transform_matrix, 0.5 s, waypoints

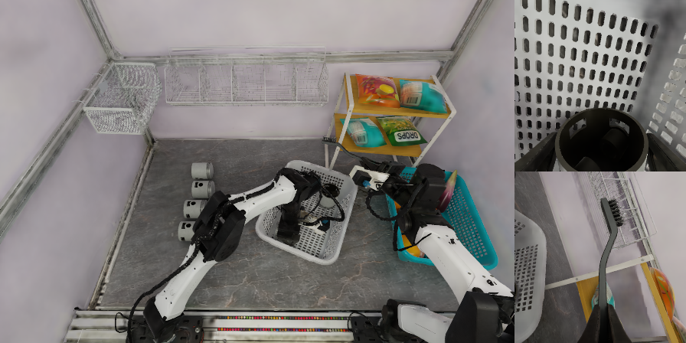R 385 -257 276, 89 44 -13, 29 -33 90, 8. L 276 -59 42, -15 -8 -99, -96 26 13, 78. Camera -120 39 852, 63 2 -78, 1 -100 -2
right matrix: -0.355 0.292 0.888 0.385 0.834 -0.331 0.442 -0.257 0.423 0.897 -0.126 0.276; gripper: 0.008
left matrix: -0.246 -0.957 -0.151 0.276 -0.962 0.260 -0.080 -0.059 0.116 0.126 -0.985 0.042; gripper: 0.078

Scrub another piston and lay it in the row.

right matrix: -0.354 0.290 0.889 0.384 0.834 -0.332 0.441 -0.257 0.423 0.898 -0.124 0.275; gripper: 0.000
left matrix: -0.230 -0.963 -0.142 0.276 -0.970 0.238 -0.044 -0.051 0.076 0.127 -0.989 0.039; gripper: 0.077
